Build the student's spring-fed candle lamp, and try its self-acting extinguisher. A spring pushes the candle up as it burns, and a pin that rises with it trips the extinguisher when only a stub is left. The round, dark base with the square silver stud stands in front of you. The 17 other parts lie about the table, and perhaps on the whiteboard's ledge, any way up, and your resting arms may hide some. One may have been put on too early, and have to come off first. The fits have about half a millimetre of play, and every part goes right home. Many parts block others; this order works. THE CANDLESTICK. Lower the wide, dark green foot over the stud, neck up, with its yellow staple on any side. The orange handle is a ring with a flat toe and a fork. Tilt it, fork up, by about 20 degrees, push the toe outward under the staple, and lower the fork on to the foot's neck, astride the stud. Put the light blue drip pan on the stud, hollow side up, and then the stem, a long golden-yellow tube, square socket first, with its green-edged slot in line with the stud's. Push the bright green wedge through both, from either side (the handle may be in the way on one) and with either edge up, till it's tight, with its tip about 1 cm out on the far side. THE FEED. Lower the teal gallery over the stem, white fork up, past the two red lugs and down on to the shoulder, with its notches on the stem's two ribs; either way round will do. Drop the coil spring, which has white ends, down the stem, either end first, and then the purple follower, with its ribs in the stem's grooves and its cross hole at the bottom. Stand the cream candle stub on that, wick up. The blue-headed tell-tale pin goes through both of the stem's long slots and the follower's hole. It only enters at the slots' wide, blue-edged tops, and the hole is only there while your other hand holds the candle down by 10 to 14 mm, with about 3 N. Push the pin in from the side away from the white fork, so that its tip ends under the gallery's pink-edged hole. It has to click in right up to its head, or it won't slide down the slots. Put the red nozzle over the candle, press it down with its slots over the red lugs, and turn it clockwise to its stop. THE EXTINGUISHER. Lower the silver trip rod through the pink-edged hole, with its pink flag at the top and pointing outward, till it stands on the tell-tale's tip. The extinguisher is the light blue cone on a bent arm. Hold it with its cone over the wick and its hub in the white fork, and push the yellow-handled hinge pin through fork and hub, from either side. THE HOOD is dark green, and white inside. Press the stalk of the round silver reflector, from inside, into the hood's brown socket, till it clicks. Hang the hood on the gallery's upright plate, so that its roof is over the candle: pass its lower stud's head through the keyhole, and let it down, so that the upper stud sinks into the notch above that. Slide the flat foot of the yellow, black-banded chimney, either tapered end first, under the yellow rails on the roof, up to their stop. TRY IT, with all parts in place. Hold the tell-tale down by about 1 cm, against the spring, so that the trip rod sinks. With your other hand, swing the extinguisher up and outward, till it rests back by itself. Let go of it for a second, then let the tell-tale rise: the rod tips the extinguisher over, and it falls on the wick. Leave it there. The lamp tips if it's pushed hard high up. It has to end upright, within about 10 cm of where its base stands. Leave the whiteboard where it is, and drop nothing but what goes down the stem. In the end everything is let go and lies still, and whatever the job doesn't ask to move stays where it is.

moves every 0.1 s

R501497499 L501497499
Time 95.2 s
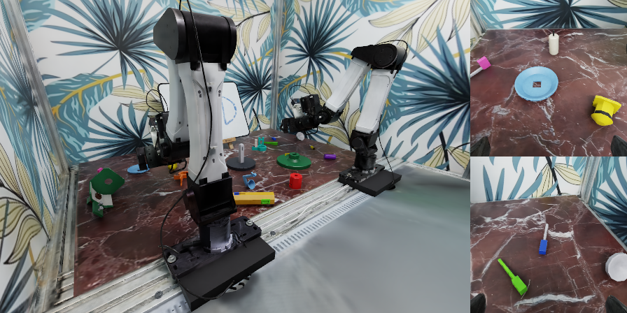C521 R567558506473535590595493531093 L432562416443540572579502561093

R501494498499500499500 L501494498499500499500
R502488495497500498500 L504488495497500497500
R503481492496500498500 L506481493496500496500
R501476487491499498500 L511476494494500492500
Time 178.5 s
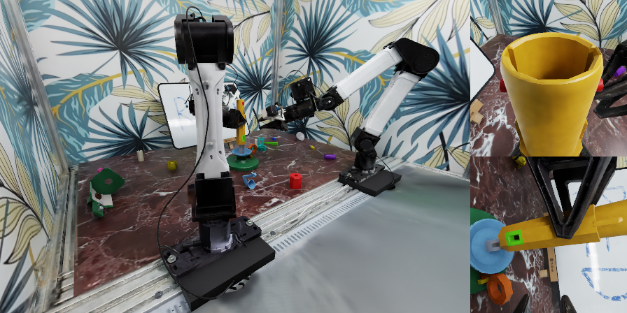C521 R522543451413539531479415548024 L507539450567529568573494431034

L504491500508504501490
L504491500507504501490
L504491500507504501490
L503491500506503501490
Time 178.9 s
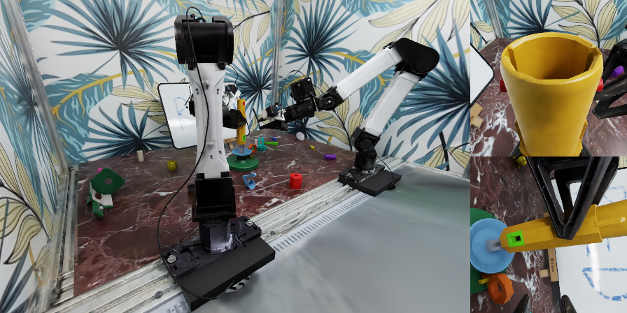C521 R522543451413539531478415548024 L507538450568528568571496430034

L503492500505502500490
L502494500503501500490
L501497500
L500498500
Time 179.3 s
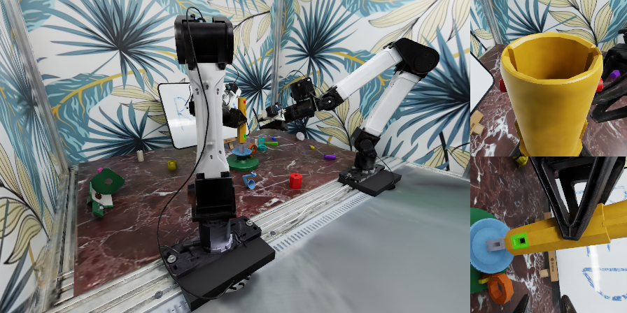C521 R523543451413539530478415548024 L508537450569525568570499429034

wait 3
L501502499499501500490
L502505498498501501490
L502504499
L502504499
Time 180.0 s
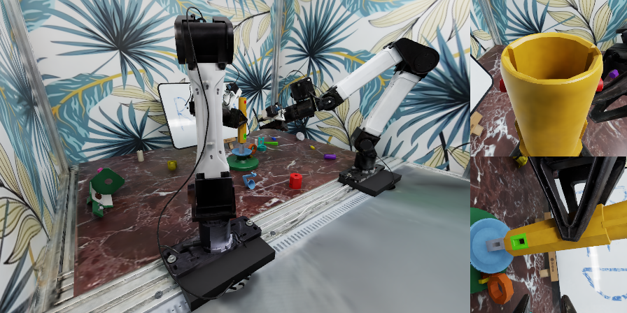C521 R523543451413539530478415548024 L509537450570525567569500428034

L501504499
L500503499
L499503500
L499503500
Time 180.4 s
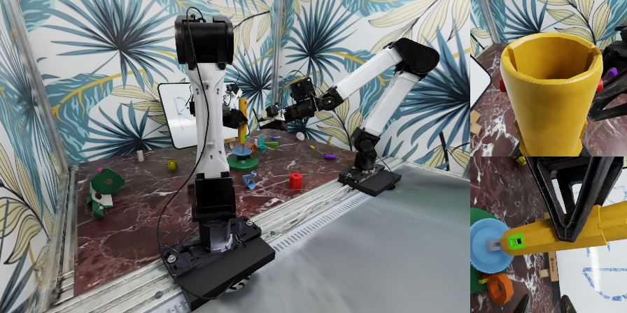C521 R523543451413539530478415548024 L509538450570526566569499428034

hold
hold
hold
L499499501
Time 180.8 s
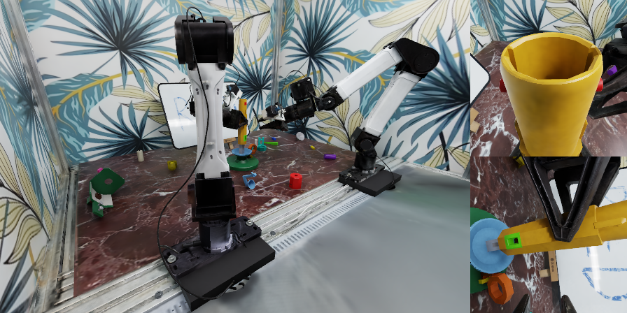C521 R523543451413539530478415548024 L509538449570527566569498428034

L499498501
L499499502
L498500502
L498502502
L499503501
L500503501500500500490
L500502501
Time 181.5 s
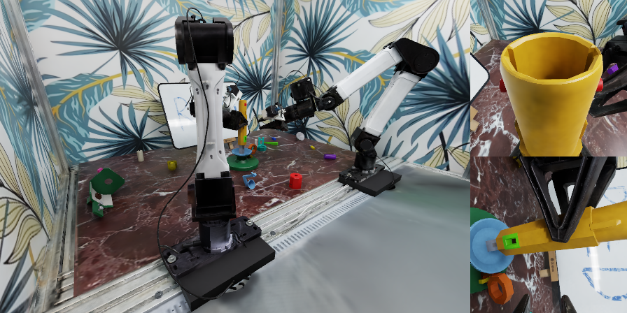C521 R523543451413539530478415548024 L509539450570528566569498428034

L499504500
L499506500
L500508500499500500490
L500509499
L500508499
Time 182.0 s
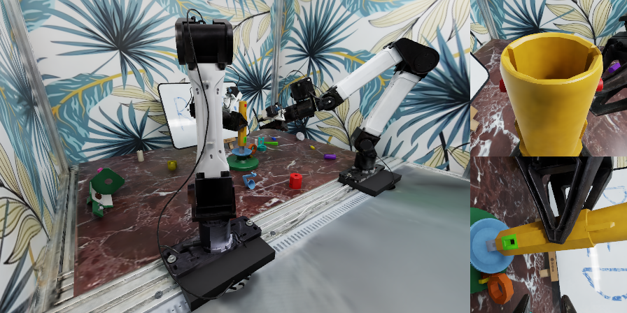C521 R523543451413539530478415548024 L509540450570528566569498427034

L500507499
L501506498
L500506498
L500506498
L500506498
L501506498
L500506499
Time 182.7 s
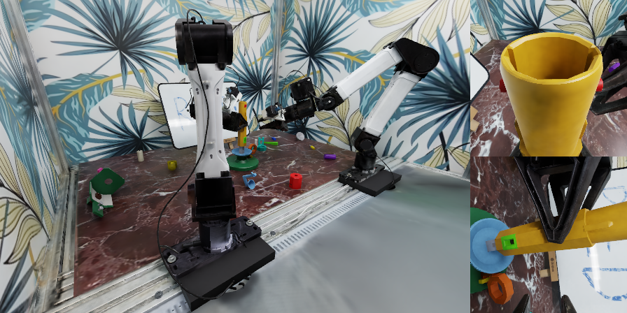C521 R523543451413539530478415548024 L509541450570528566569499427034

L500505499
hold
L500498498
L500498498
L500498499
L501498499
L500498499
L500498499
L500499499
hold
L500499499
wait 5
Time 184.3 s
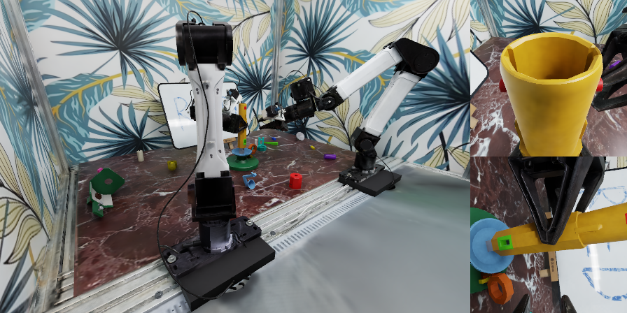C521 R523543451413539530478415548024 L509542450570528566569498428034

L500502499499500499509
L500505498
L500505498
L499507498498501499500
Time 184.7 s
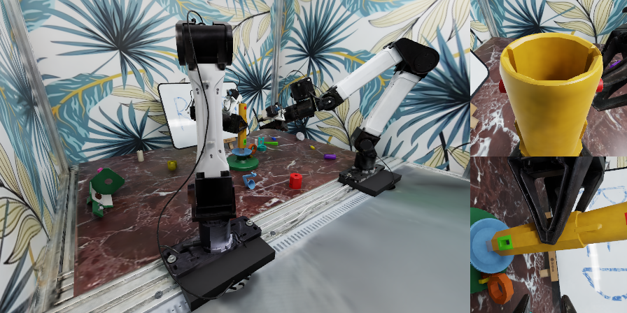C521 R523543451413539531478415548024 L509542450570528566569499428034

L498510499497501498500
L498513499497501498500
L498516499497501499500
L499517499497502499500
L499519499497502499500
L499522499497502499500
L500524499497502499500
L500524499497501499500
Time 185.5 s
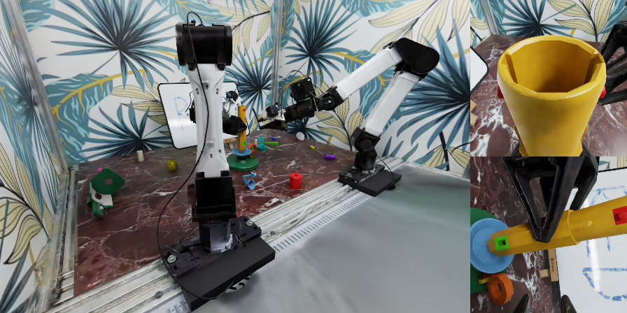C521 R523543451413539530478415548024 L508544449570528566569498428034

L500522499497501499500
L500524499496501499500
L501526499495501499500
L500526500495501499500
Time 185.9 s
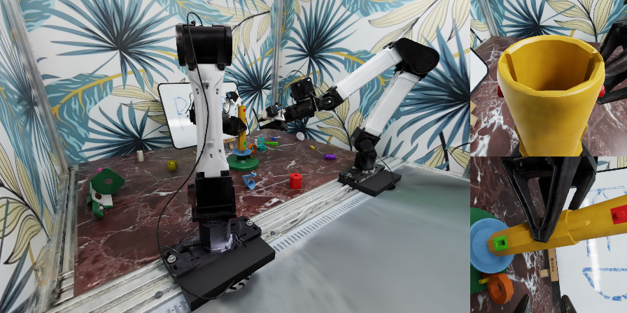C521 R523543451413539531478415548024 L508544449570528566569499428034

L500526500495501499500
L500525499495501499500
L500523499495501499500
L500522499495501499500
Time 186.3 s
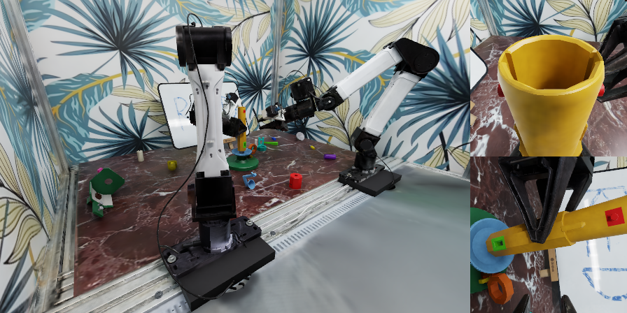C521 R523543451413539531478415548024 L508545449570528566569498427034

L500522499495501499500
L500520499495500499500
L500513498497500499500
L501507498
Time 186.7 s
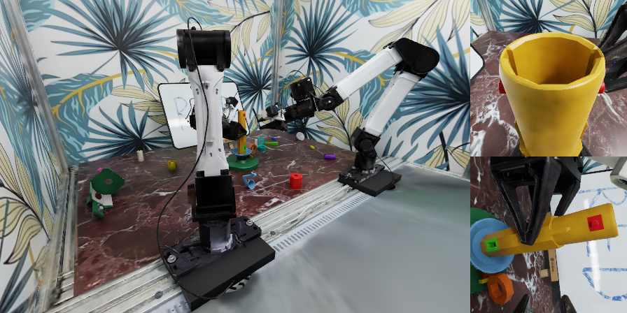C521 R523543451413539531478415548024 L508549450570528565569497427034

L501507498
L500507498497500500500
L500507498497500500500
R503503505497501499508 L500503499498500500514
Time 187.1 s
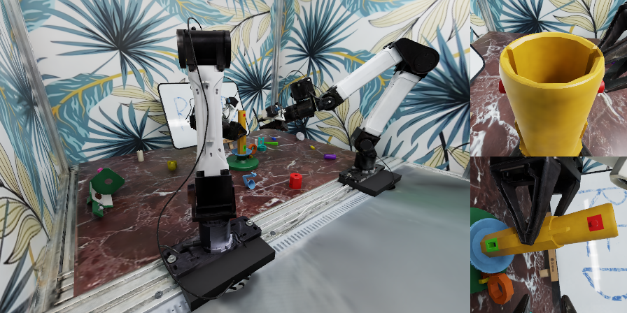C521 R523543451413539531478415548025 L508550449571529565568496427036

R507507510494503499508 L500499500500500500512
R516515522487507499505 L498493500503500501506
R523521530481509500500 L495478504509500502500
R528528539473512502500 L491476499509500502500
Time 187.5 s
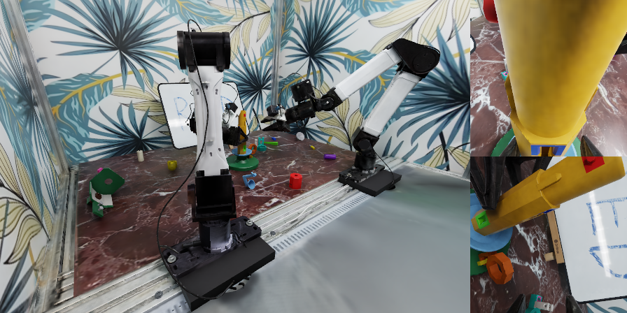C521 R529548461417544536484421559031 L508555447571533563569489428046

R529530543468514505500 L487473495509501502500
R526530547465515507500 L485469493510501502500
R522529549464516510500 L486463494513501503500
R521524552465516513500 L489460498516502504500
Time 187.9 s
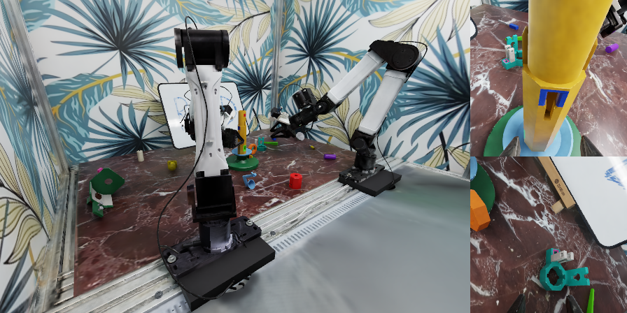C521 R541562480426556538504447585031 L504556443571534562569484430046

R518516556468517516500 L492462501516502505500
R522512558472517519500 L494464504516502505500
R526513556473518520500 L496466506515501505500
R529514547477516518500 L496466507515501505500
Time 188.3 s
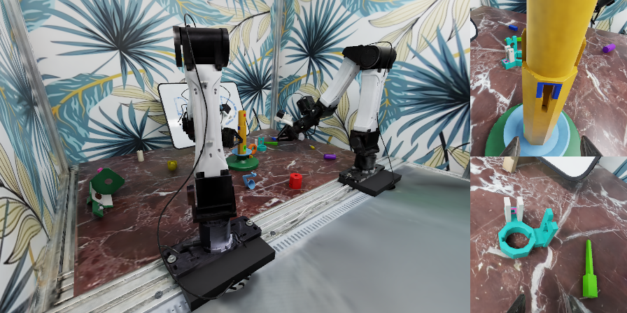C521 R554572500430559539533478592031 L503555442571534562569484429046

R529512540480514517500 L496466508515501505500
R520506528487509513500 L496466508516501505500
R513502521492505511500 L496465509516501505500
R502496511497501508500 L496468509515501505500
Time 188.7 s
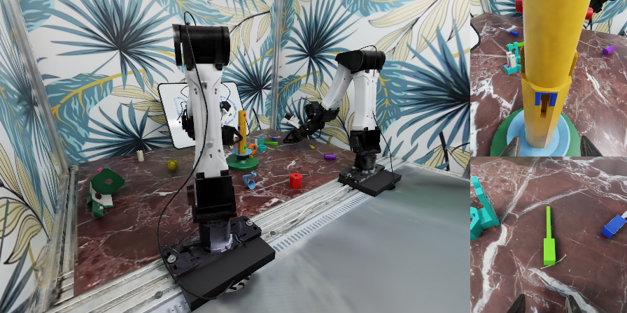C521 R563578509430559541548496587031 L503551442571532563569489428046

R496493506499498506500 L497476508511500504500
R493491503501497504500 L498486507507500502500
R494492503501497503500 L498492505504500501500
R495493503501498503500 L499496504
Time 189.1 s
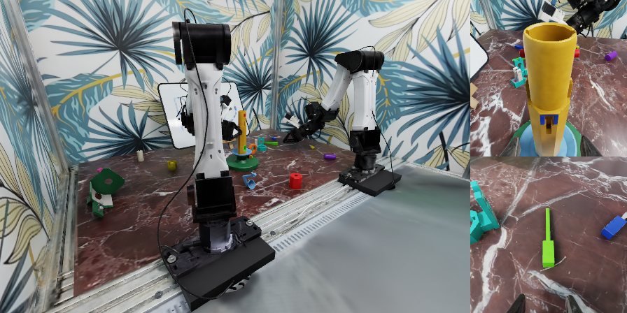C521 R563577509429558540548498588031 L502547443571528565568496427046

R495493502501498503500 L499499502
R496495502501498502500
R497497501 L500503500
R498498501 L500503500
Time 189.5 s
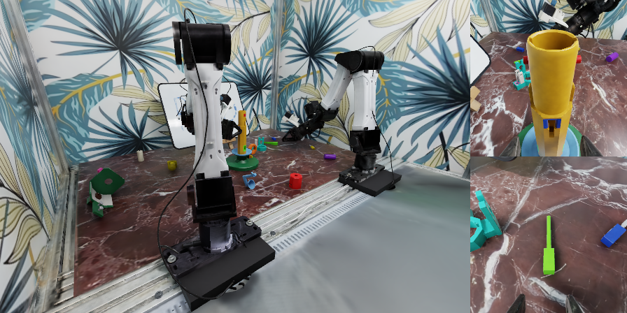C521 R562576510427556540547499588031 L502546444571528565568498427046

L500503500
L500503500
L500503500
L500503500
L500502500
L500503500
L500502500
L500502500
L500502500
L500502500
L500502499
L500502499
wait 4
R499501501
R497503502
R493505505
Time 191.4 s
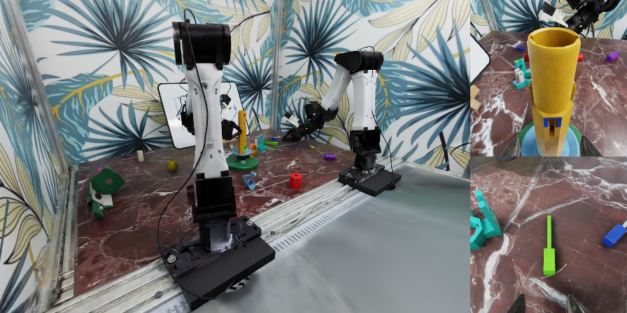C521 R562577510427556539547499588031 L502546444571528565568497427046

R491505508501500501500
R488505509
R488505509
R487505509
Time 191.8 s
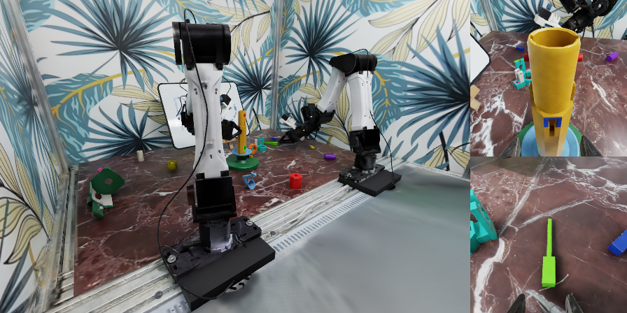C521 R558579512426555538545499589031 L502546444571528565568497427046

R488505509
R492503507
R494503506
R494503506
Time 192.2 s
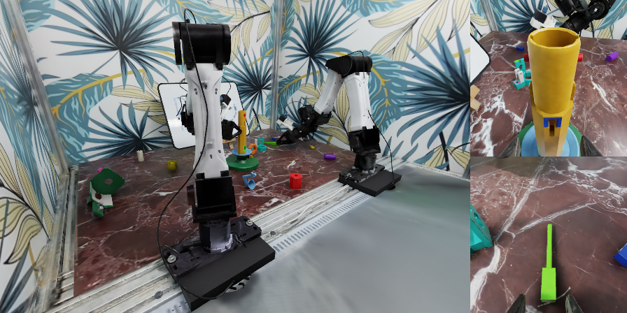C521 R556581513426555538545498589031 L502546444571528565568497427046

R493504506
R494504505
R495503504499501500500
R495503504
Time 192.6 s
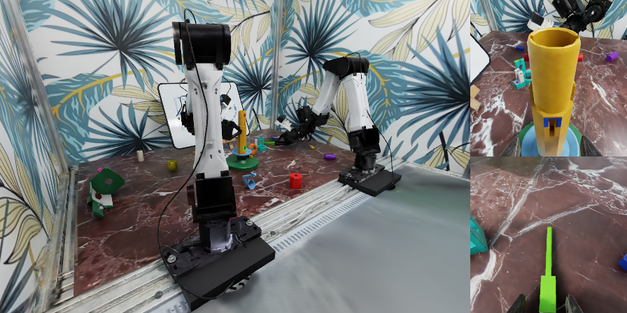C521 R554582514426555538545498589031 L502546444571528565568497427046

R496502503
R497503501
R499502500
hold
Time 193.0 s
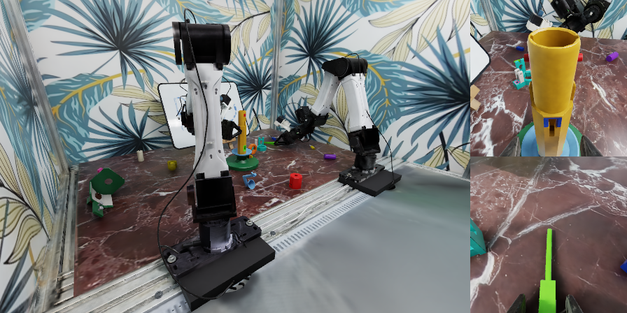C521 R553583515426555538544498590031 L502546444571528565568497427046

hold
hold
R499501501499501500468
R499501501499501500468
R500500501499501500488
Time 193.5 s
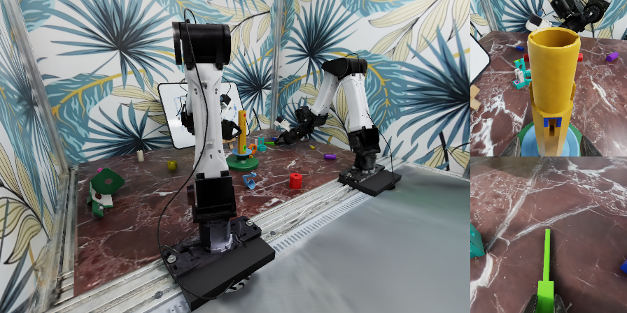C521 R553583515426555538545499589011 L502546444571528565568497427046

R500500500500500500490
R500500500500500500490
R500500500500500500490
R500500499
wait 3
R500497499 L501504494496497498500
R501494499 L501508488492494496500
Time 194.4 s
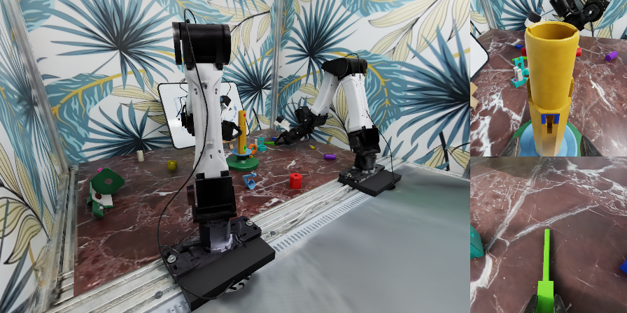C521 R553583515426555539546499589011 L502548442571529564569493428046

R502487497498500499490 L500517481483485492500
R503480495496500499490 L498518479477477489500
R506466489495499498490 L496524482470466485500
R509454485494499498490 L495531488465458482500
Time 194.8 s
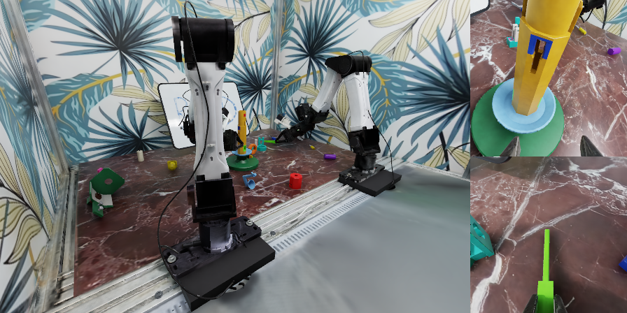C521 R554578513427558536546502589012 L503559433561541568579466449046

R516443477494499498490 L495534495467456482500
R521439469493499498490 L493531501472457484500
R526439460494499498490 L492518505482465490500
R528440455494499499490 L492509507489474494500
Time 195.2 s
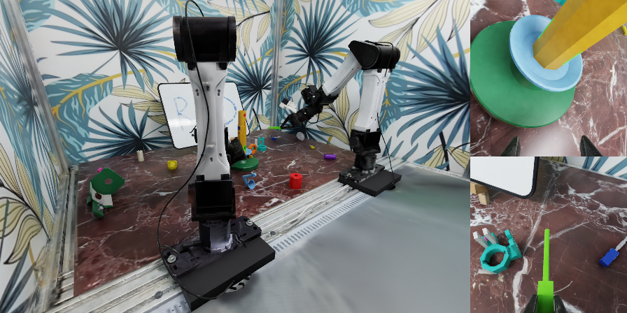C521 R559557507428559537548502588012 L505570430545556570582444492046

R521450451492501498490 L492502508496483497500
R514461448490503497490 L493499508499489499500
R501482446485507493490 L494497507501493501500
R492498446481511490490 L496496506502495502500
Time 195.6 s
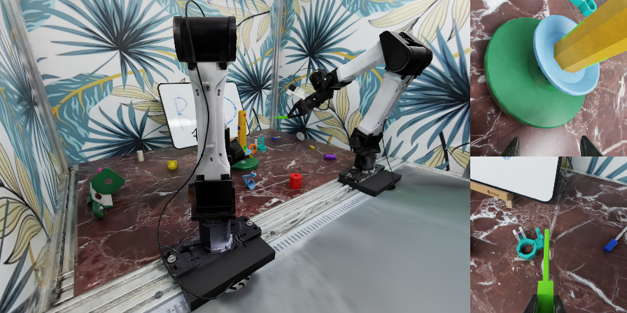C521 R561544492431563536550505587011 L503571431539558571581442503046

R484514441479515485490 L498495506503497502500
R484522439479519481490 L498495506503498502500
R492520437486524478490 L499495505503498502500
R502516439492528477490 L499496504503499501500
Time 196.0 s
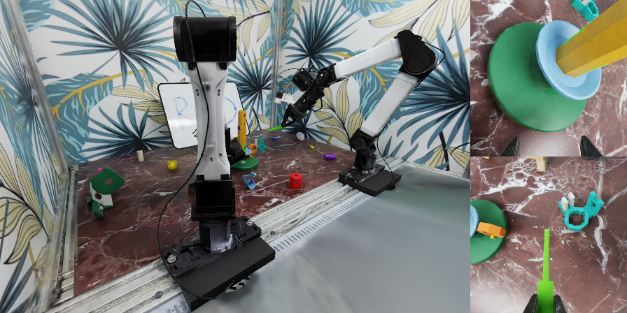C521 R550551468446580526556511582011 L503571432537557573582443503046

R513501444505530482490 L499496503
R520490449514531487490 L499497502
R523473455524528499490
R523460461531526510490
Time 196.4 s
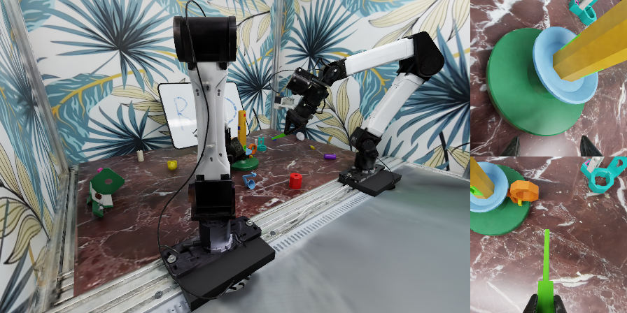C521 R549550443460583540566495575011 L503570432537556574582443503046

R511450463529519525490
R498444464525513537490
R482457468515508539490
R470470469507505537490
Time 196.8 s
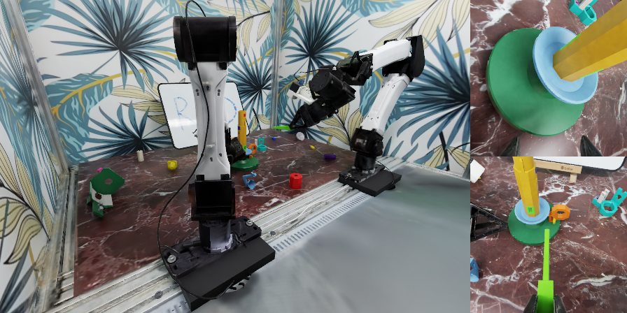C521 R547540425442562553566498575012 L503570432537556574582443503046

R457499483503505527490
R450523491502504519490
R453540504504504511490
R457545513505503507490
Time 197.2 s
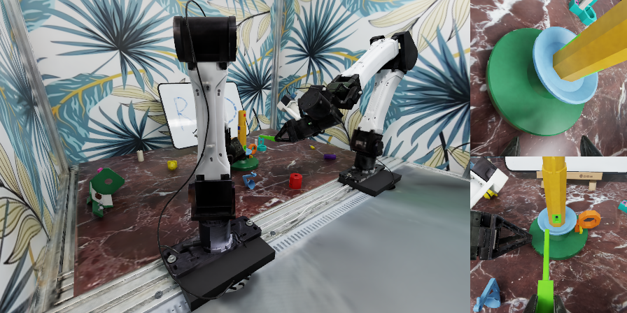C521 R533551420435550557568507573012 L503570432537556574582443503046

R470541519506502504490
R480538520506501501490
R490525516505499500490
R496517512504499498490
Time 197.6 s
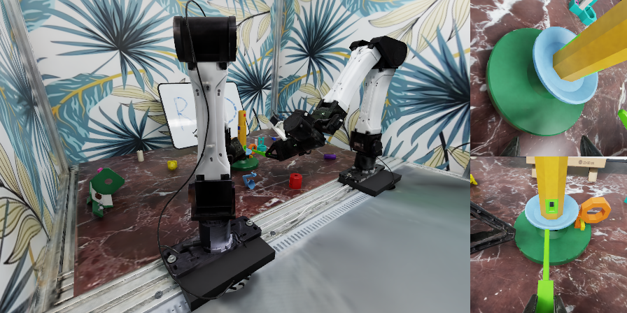C521 R528566426437549561570501571012 L503570432537556574582443503046

R497505508
R496500506
R495499508502499500490
R494499509
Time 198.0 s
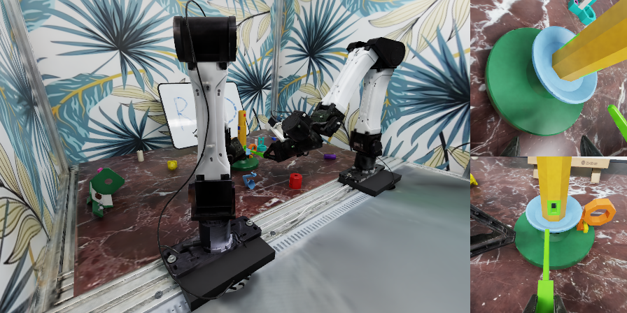C521 R526566427436548560569502572012 L503570432537556574582443502046

R493499512
R492500513
R493500513
R493500512
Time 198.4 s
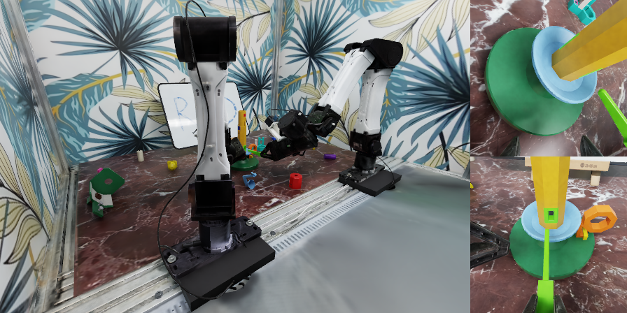C521 R525567430437548561570501572012 L503570432537556574582443502046

R495499509502500498490
R496499507
R497498505
R498497505
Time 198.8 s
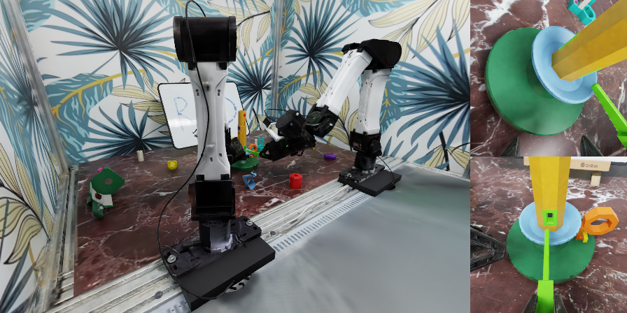C521 R524567432437549561570500572012 L503570432537556574582443502046

R498497504
R498497504
R498497504
R498496504
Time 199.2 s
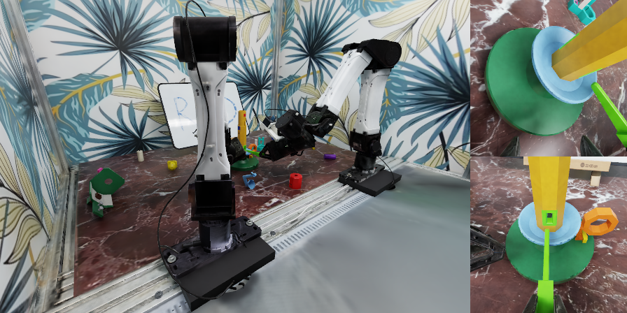C521 R524567432438549561570499572012 L503570432537556574582443502046

R498496503
R499497502
hold
hold
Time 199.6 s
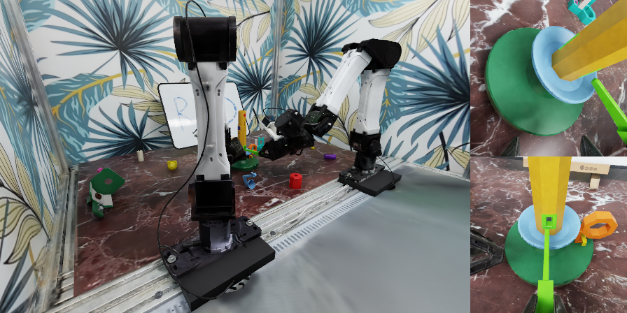C521 R523567433438549561569498572012 L503570432537556574582443502046

hold
R499498503499500501490
R498497505498500502490
R498497504
R499497501
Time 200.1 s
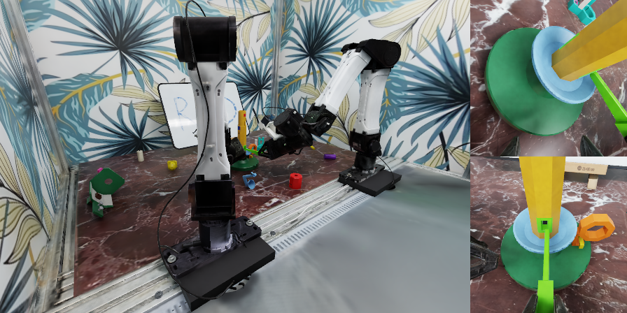C521 R523567434438549562570499571012 L503570432537556574582443502046

R500497498
R500497498
R500497499
R500497499
R501497499
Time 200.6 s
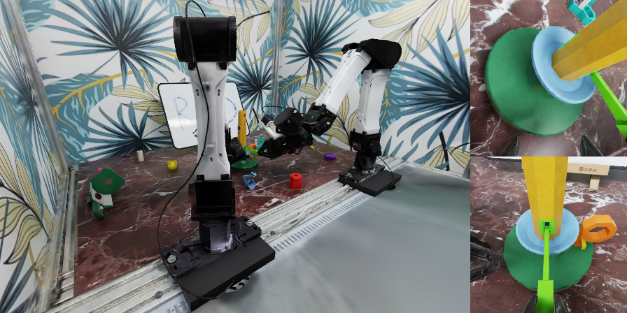C521 R522566434437549561570500572012 L503570432537556574582443502046

hold
R502501500
R502503500
R502503500
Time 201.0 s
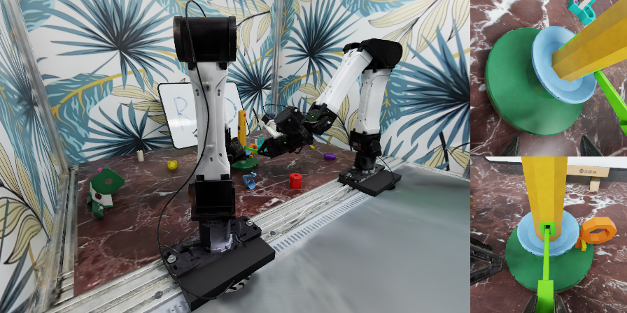C521 R522565434437548561570501572012 L503570432537556574582443502046

R502502500
R501502500
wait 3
R499501500
hold
R498501501
R497500502
R496500503
R495500504
R494500504
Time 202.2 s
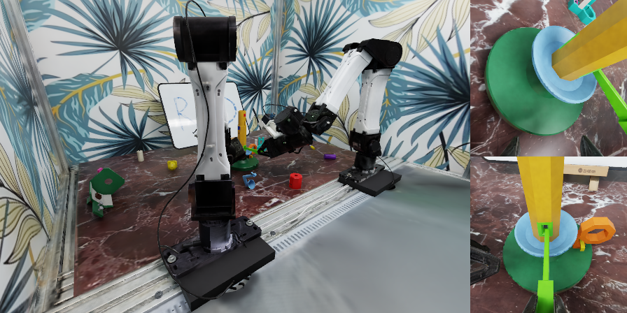C521 R522566435437549560570501572012 L503570432537556574582443502046

R493500503
R493500504
R493499505
R494498505
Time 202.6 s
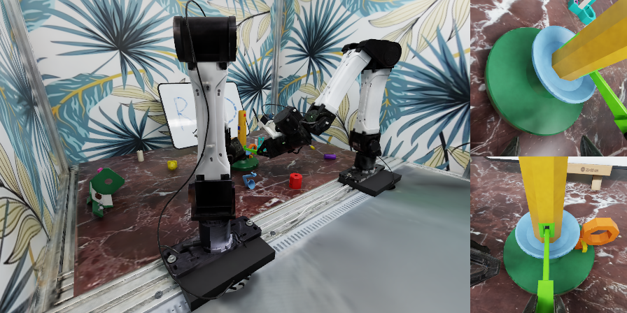C521 R522566435436549559569501573012 L503570432537556574582443502046

R495498504
R495498503
R495498503
R495498503
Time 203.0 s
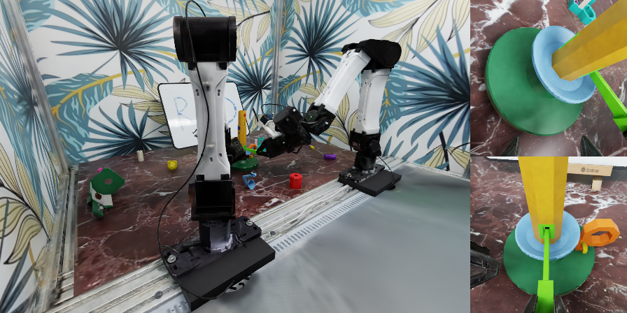C521 R521566435436549559569501573012 L503570432537556574582443502046

R496498503
R497498502
R498498501
R499498500
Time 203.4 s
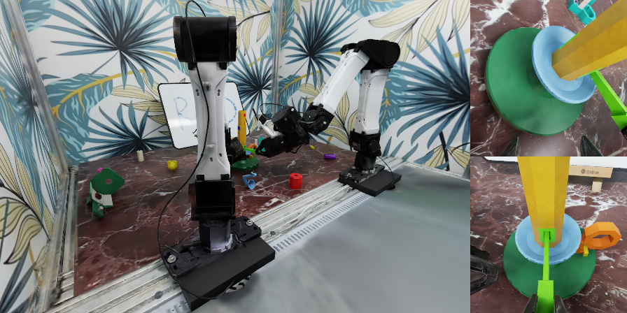C521 R520566436437549560569501572012 L503570432537556574582443502046

hold
hold
hold
hold
hold
